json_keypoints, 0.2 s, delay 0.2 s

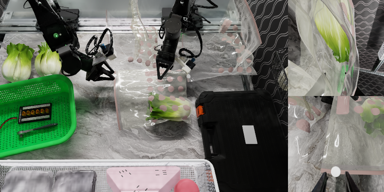R 315 -14 72, 8 76 -65, 97 10 24, 31. L 330 183 75, 90 -28 -34, 31 -16 94, 36. Camera 677 113 716, -38 0 -92, 1 100 0
{"right": {"points": [305.7, -104.9, 149.7, 290.6, -16.8, 65.6, 340.2, -11.6, 77.8]}, "left": {"points": [222.4, 217.2, 115.9, 338.6, 178.8, 101.3, 321.2, 187.5, 48.5]}}

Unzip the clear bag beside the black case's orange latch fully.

{"right": {"points": [307.5, -103.1, 147.1, 290.0, -14.0, 64.5, 340.9, -8.3, 76.5]}, "left": {"points": [222.8, 216.4, 116.6, 338.4, 178.5, 100.7, 323.2, 186.2, 52.8]}}
